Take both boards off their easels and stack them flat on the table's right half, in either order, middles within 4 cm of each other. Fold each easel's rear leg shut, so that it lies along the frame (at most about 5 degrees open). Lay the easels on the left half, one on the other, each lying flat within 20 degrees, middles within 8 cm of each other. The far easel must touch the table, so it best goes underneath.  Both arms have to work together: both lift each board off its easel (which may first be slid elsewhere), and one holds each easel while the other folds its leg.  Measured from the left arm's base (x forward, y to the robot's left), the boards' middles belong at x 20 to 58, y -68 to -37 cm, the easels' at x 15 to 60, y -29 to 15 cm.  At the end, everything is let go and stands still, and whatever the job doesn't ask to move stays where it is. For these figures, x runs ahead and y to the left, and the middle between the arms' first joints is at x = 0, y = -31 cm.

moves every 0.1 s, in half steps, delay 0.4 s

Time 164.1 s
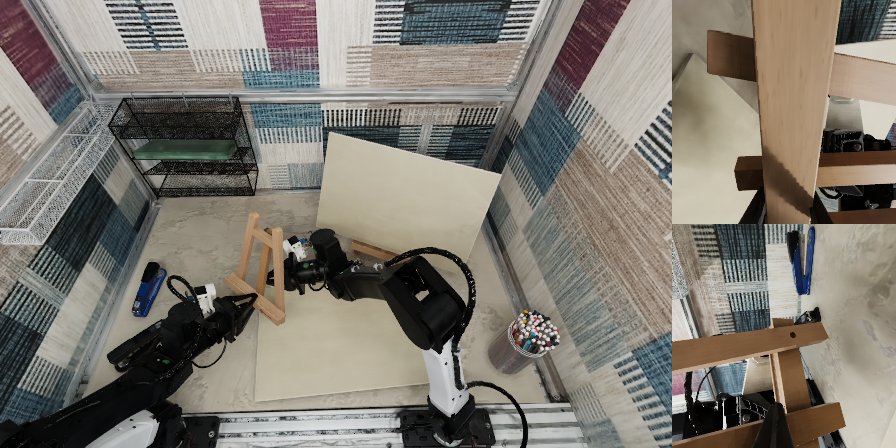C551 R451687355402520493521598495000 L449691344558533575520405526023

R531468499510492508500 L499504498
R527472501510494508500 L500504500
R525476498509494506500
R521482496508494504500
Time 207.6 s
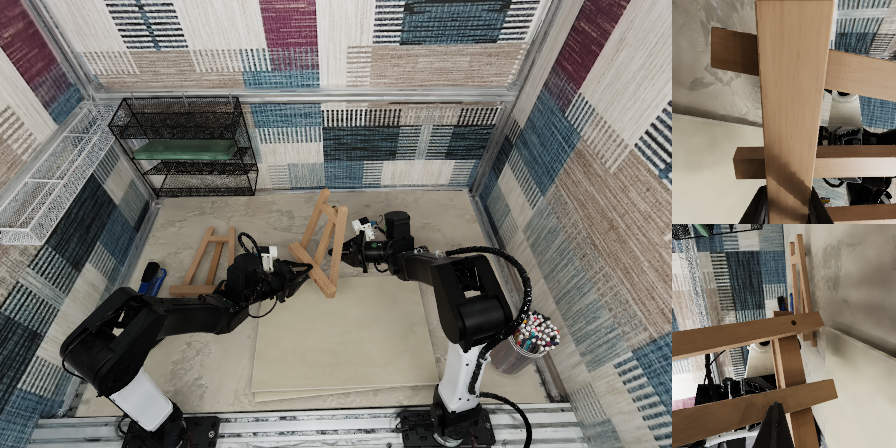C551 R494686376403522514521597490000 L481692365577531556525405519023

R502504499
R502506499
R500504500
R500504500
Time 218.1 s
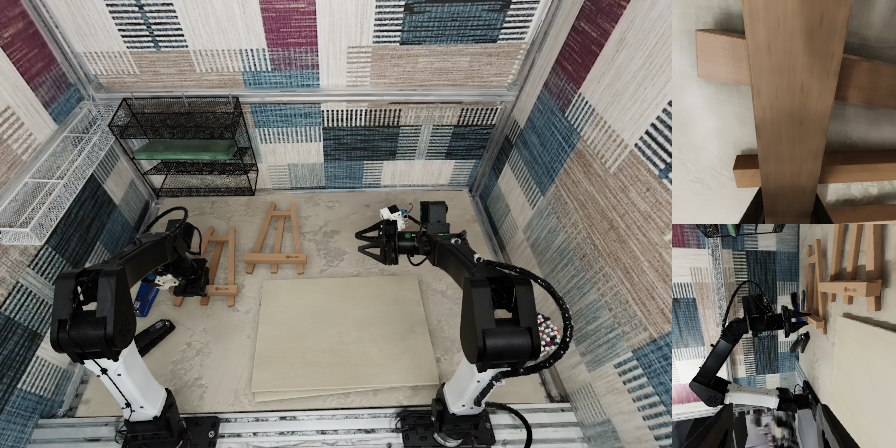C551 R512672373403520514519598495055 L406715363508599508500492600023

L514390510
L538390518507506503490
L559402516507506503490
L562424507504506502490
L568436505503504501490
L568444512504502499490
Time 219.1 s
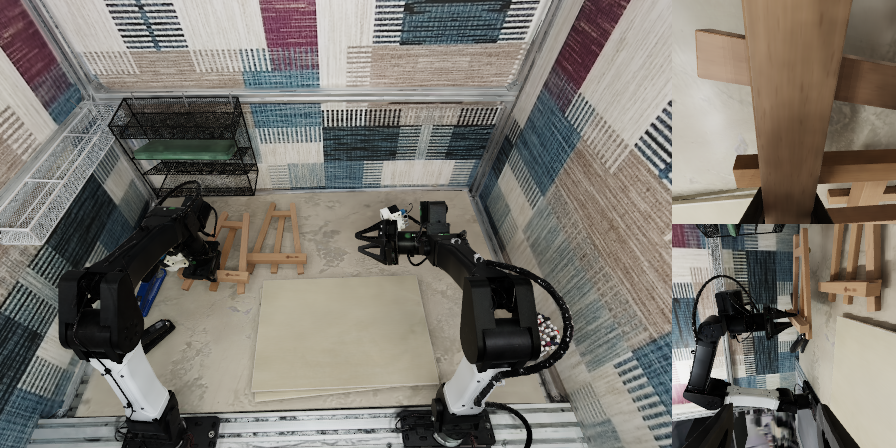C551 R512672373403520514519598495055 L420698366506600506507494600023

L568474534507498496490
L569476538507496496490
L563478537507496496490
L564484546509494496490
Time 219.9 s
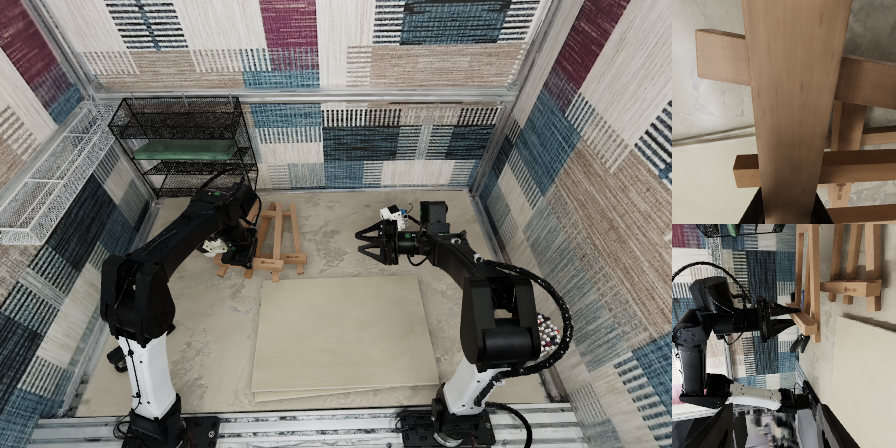C551 R512672373403520514519598495055 L443696374507600506510494599023

L510482537509490499490
L510482544512490499490
L508486540512492499490
L504486531511494498490
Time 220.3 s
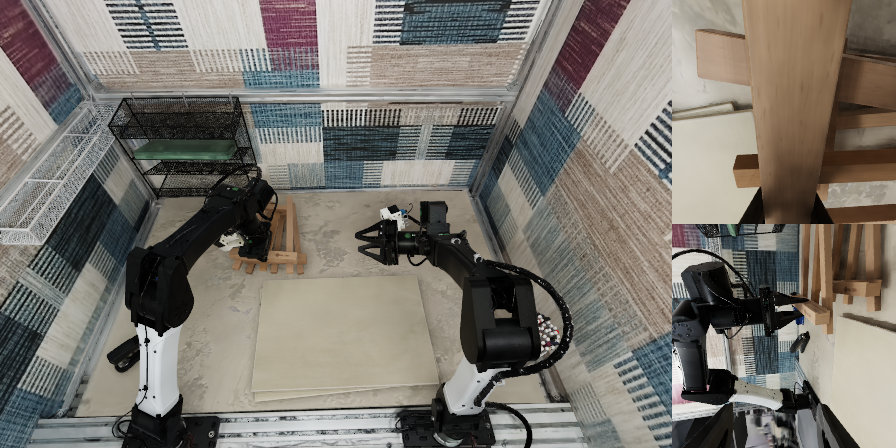C551 R512672373403520514519598495055 L449698380507599507507493599023

L506484530511494498490
L506480530511496498490
L508480533512496497490
L507480532511496498490
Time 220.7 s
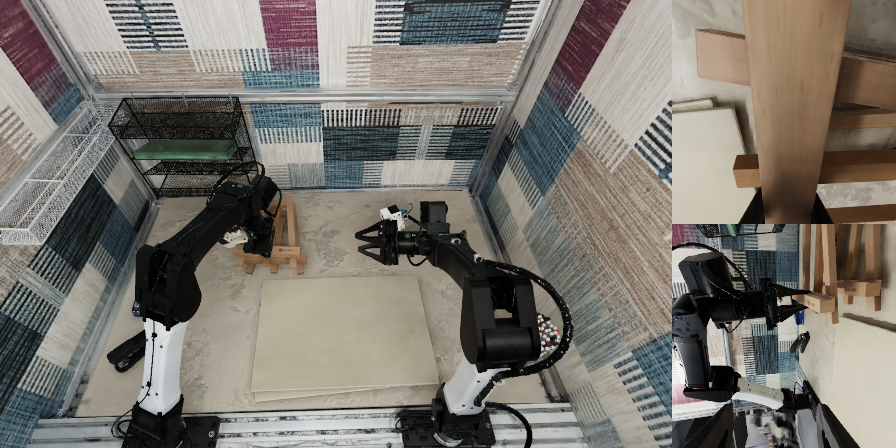C551 R512672373403520514519598495055 L450699384507599509503491600023

L504480524511496498490
L503478522509496499490
L501478516509498499490
L501478516509498499490
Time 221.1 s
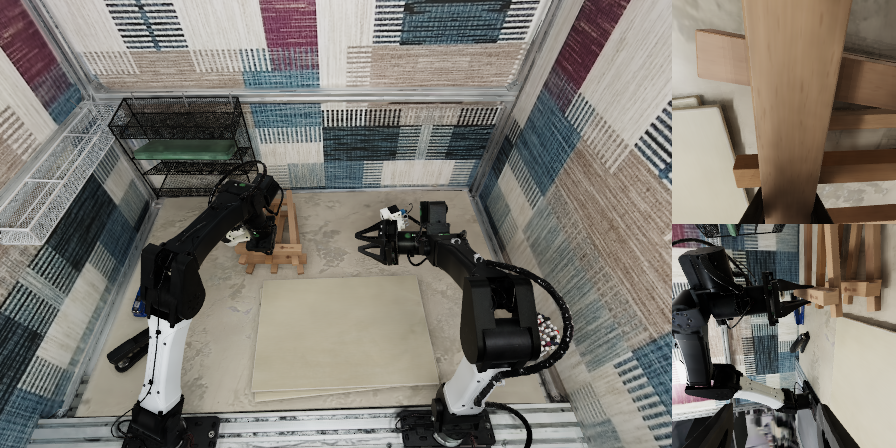C551 R512672373403520514519598495055 L451699387507599510501490599023

L502478513509500499490
L502478513509500499490
L502480513509500499490
L501482509506500498490
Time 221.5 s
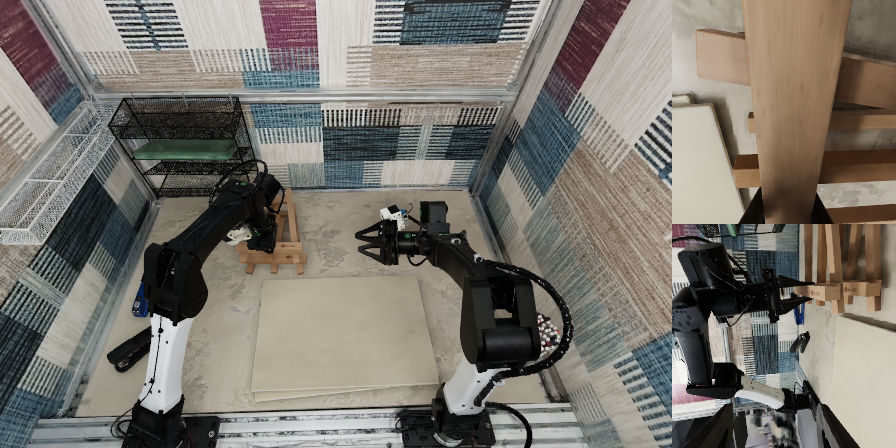C551 R512672373403520514519598495055 L452699388507599511500489599023

L501488504
L501490502
L500492500
L500494500
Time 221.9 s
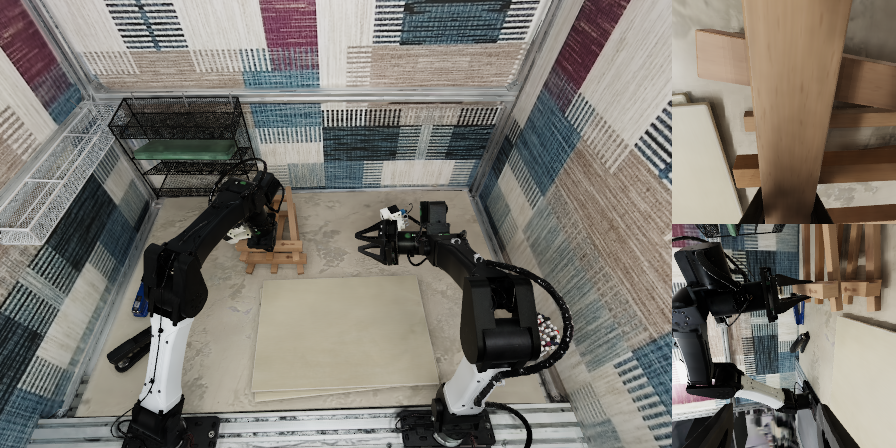C551 R512672373403520514519598495055 L452698389506599512500488599023

L500494500
L506508501496500498490
L511522502491500497490
L508538502486500497490
L508558497479500497490
L503562491477500498490
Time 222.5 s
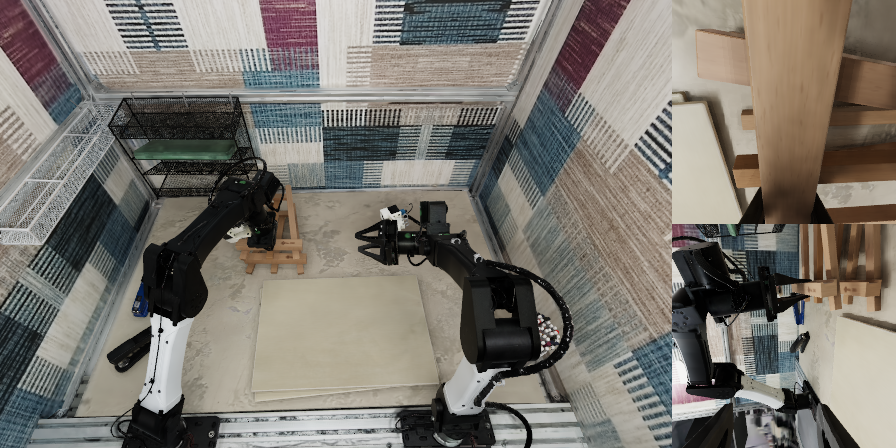C551 R512672373403520514519598495055 L452697389507599513500487599023

L502552489480500499490
L502532489486502497490
L502520492491502497490
L502518492493500497490
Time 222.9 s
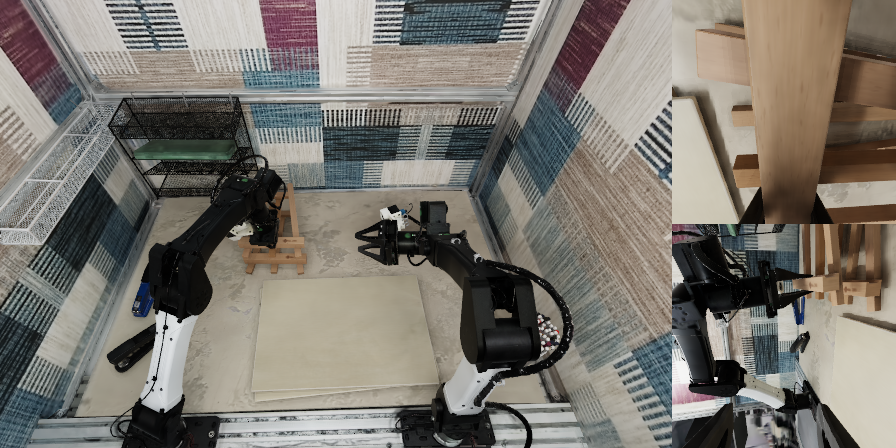C551 R512672373403520514519598495055 L453700391507599510500490599023

L500518493493500497490
L500518493492500498527
L500518493492500498527
L500518493492500498523
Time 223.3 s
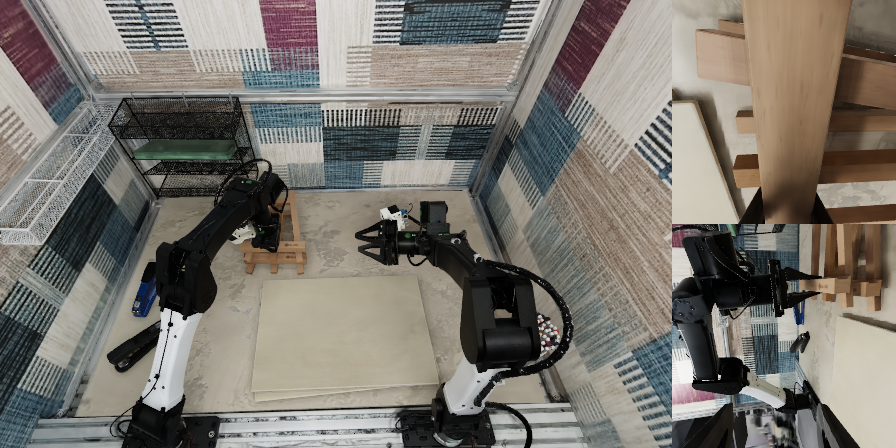C551 R512672373403520514519598495055 L453702391507599508500492600023

L499522491493500500500
L496522491491500501500
L496522491492500503500
L494488492504500502500
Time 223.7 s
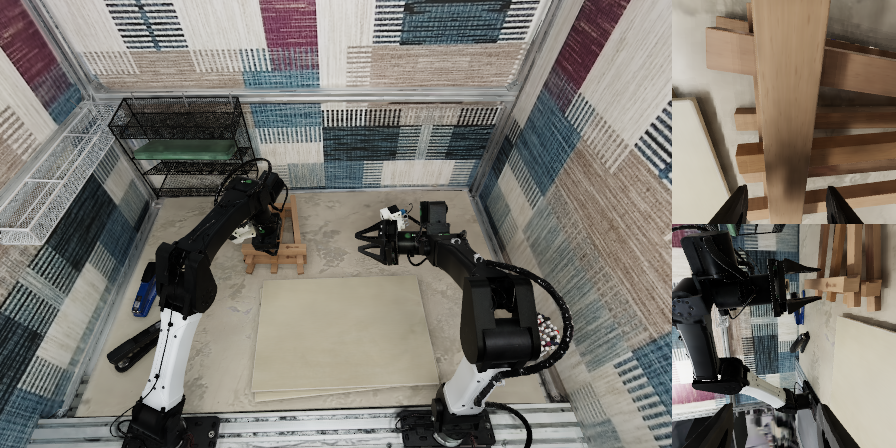C551 R512672373403520514519598495055 L454702391509599508500492600048

L493450493518500502500
L493424493523500499500
L497390502533500495500
L496386505534500494500
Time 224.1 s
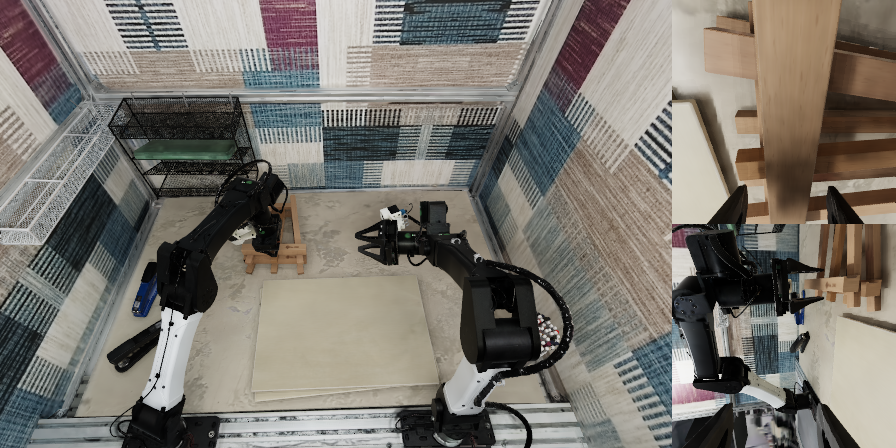C551 R512672373403520514519598495055 L453704390508600505500495600048

L496406498530500494500
L493432493524500496500
L493446493522500497500
L493450493524500496505
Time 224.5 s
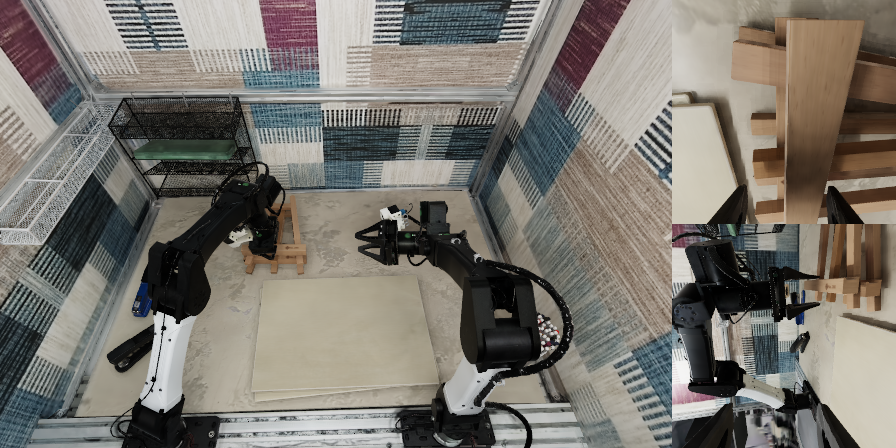C551 R512672373403520514519598495055 L452698388509599510499490599048

L493446493526500495505
L493442497527500494500
L496440501527500494500
L498444504526500495500
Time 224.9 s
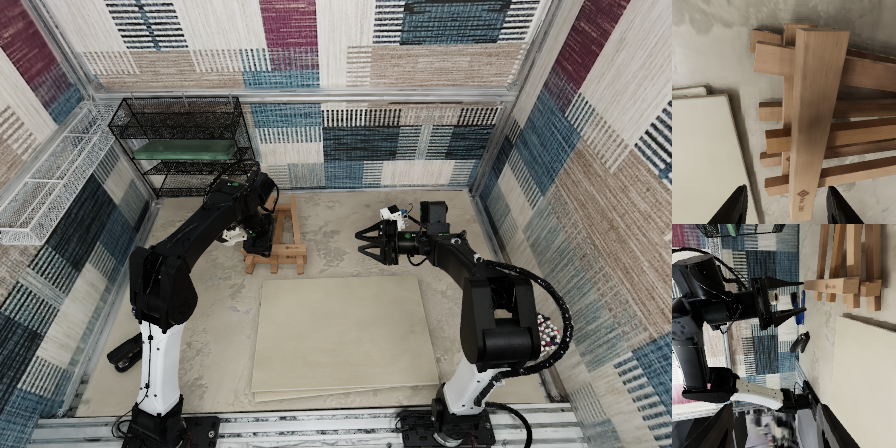C551 R512672373403520514519598495055 L451695384510599513499487599050

L497444499524500496500
L496442498526500495500
L497446499524500496500
L499448506521500496500
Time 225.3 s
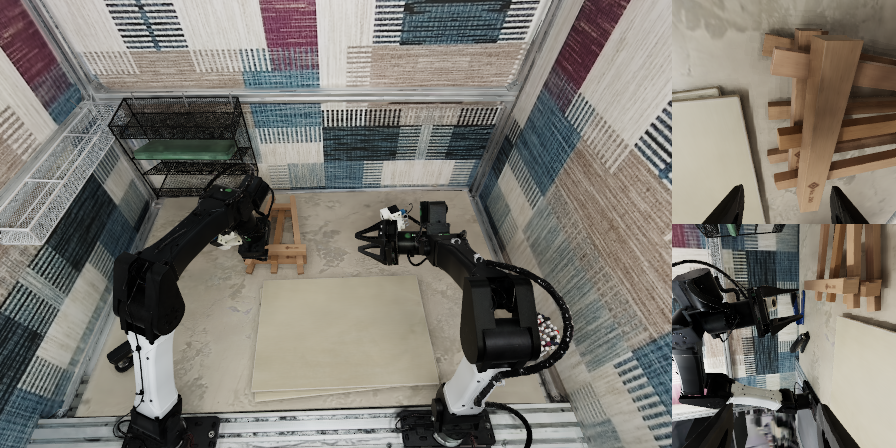C551 R512672373403520514519598495055 L450692381512598518499482598053

L501454512519500497500
L499462510516500499500
L503462508516500499500
L502464506514500500500
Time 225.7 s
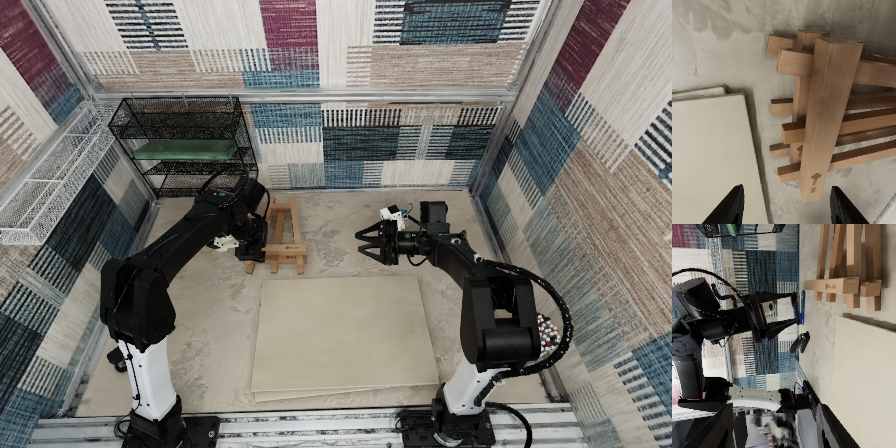C551 R512672373403520514519598495055 L449689379514597522499478598053

L500466507513500498500
L499476506509500499500
L499490503
hold
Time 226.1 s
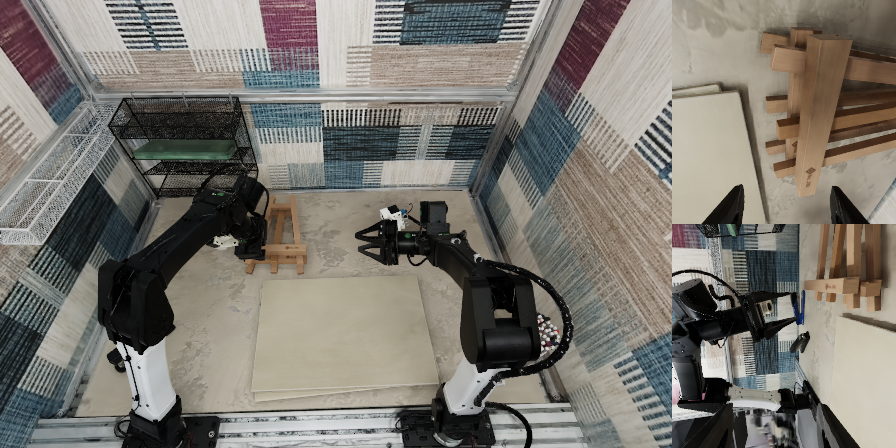C551 R512672373403520514519598495055 L449688380514596525498475597053

L500504500
L500504500
L500504500
L502504499
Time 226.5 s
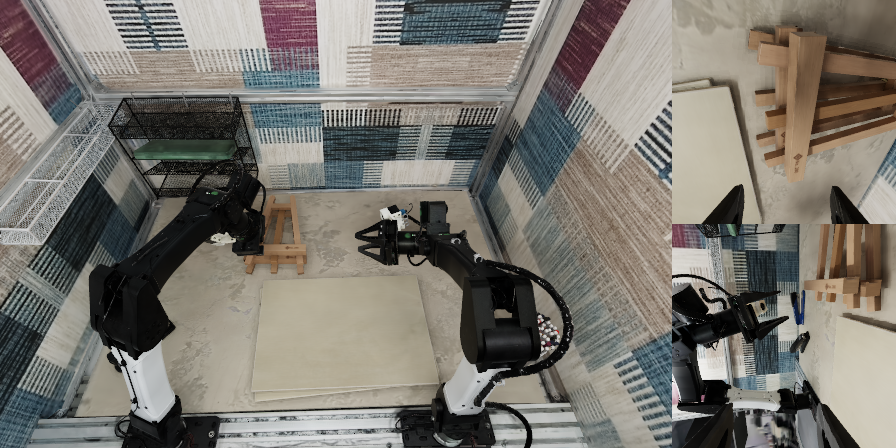C551 R512672373403520514519598495055 L449684381515594529498471596053

L500504500
L500504500
L500504500
L500504500
L500504500
L500504500
hold
hold
L502504499
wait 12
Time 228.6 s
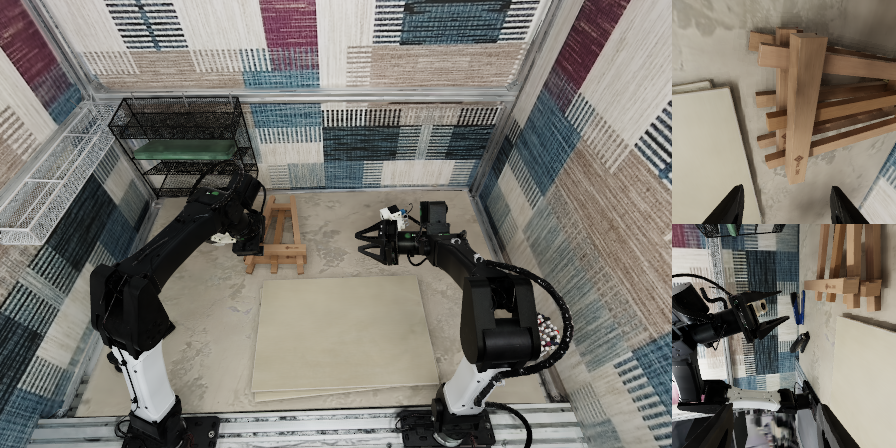C551 R512672373403520514519598495055 L449685381515595529498471596053

done
